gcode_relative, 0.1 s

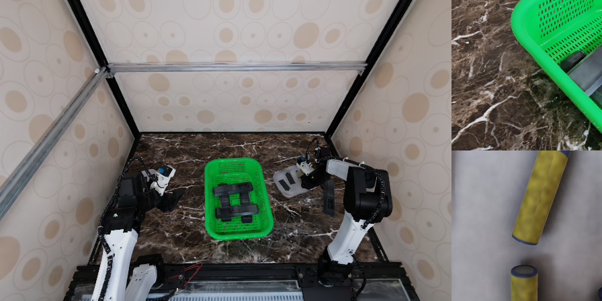R 383 -337 16, 22 9 -97, 37 -93 0, 22. L 247 244 225, 69 -45 -57, -55 -83 -1, 74. Camera -129 65 881, 65 -1 -76, -1 -100 1

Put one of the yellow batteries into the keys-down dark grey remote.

T1 G91 G1 X0.0 Y0.0 Z0.0 A0.0 B0.0 C0.0 S21.2
T2 G91 G1 X0.0 Y0.0 Z0.0 A0.0 B0.0 C0.0 S74.4
